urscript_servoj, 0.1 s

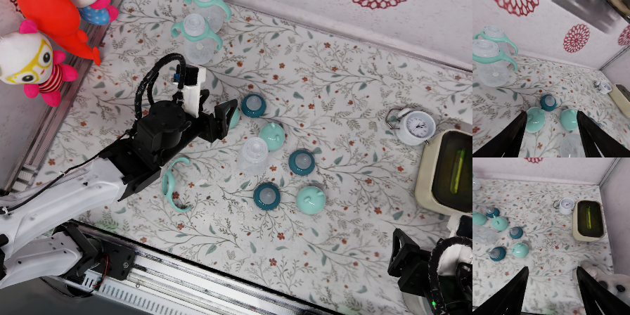R joints -5 46 52 -54 -7 -7, 236 -302 231, 69 6 -72, 9 -100 0, 71. L joints -27 87 40 23 -5 -25, 399 121 166, 86 -33 -38, -19 -92 35, 73. Camera 156 7 762, 22 6 -97, 31 -95 1
servoj([-0.0854, 0.8000, 0.9098, -0.9388, -0.1275, -0.1229]) # right
rq_move(61) # right
servoj([-0.4660, 1.5192, 0.7065, 0.4014, -0.0948, -0.4439]) # left
rq_move(57) # left

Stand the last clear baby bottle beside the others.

rq_move(59) # right
servoj([-0.5528, 1.3638, 0.7646, 0.0463, -0.0432, -0.2500]) # left
rq_move(53) # left
